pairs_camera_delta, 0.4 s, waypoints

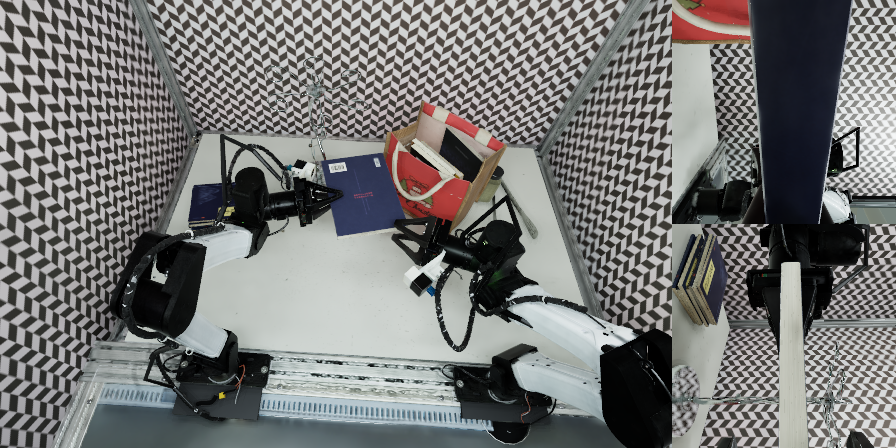R 129 16 741, -92 -33 22, 0 -55 -83, 47. L 2 -58 789, 98 -15 10, 0 -55 -84, 13. Camera 867, 0 -55 -83

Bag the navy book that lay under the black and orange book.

R: position x=-17 y=-10 z=+3 rotation rx=+0.4 ry=+0.5 rz=+1.8 grip=-1 | L: position x=+0 y=+0 z=+1 rotation rx=-0.1 ry=-0.3 rz=-0.1 grip=-13
